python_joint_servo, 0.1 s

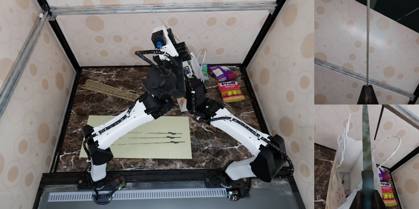R joints 39 79 67 -11 46 -11, 386 -146 312, 95 -16 -28, -1 -89 46, 17. L joints -64 108 125 23 -61 11, 320 -17 611, 95 6 32, -7 -91 40, 1. Camera -172 27 985, 53 -1 -85, -1 -100 0
right.servo_j([0.685, 1.387, 1.172, -0.199, 0.809, -0.198])
right.gripper.move(0.017)
left.servo_j([-1.110, 1.878, 2.174, 0.398, -1.069, 0.197])
left.gripper.move(0.001)

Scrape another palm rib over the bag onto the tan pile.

right.gripper.move(0.000)
left.servo_j([-1.093, 1.723, 2.128, 0.163, -1.143, -0.224])
left.gripper.move(0.000)
